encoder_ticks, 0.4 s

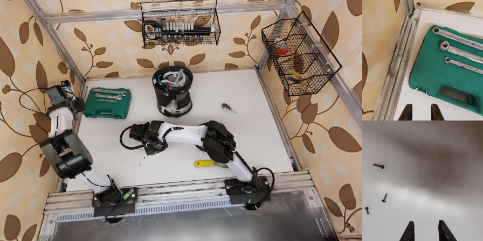R joints 66 125 103 -60 7 46, 195 109 65, 16 9 -98, 35 -94 -3, 26. L joints 25 95 73 -25 11 11, 424 474 173, 69 13 -71, 18 -98 -1, 19. Camera -190 -1 956, 52 -2 -86, -8 -100 -2
2803,3471,3220,1368,2126,2574,26,2329,3124,2875,1765,2172,2172,19

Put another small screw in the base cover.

2855,3633,3456,1260,2162,2729,27,2329,3124,2875,1765,2172,2172,19
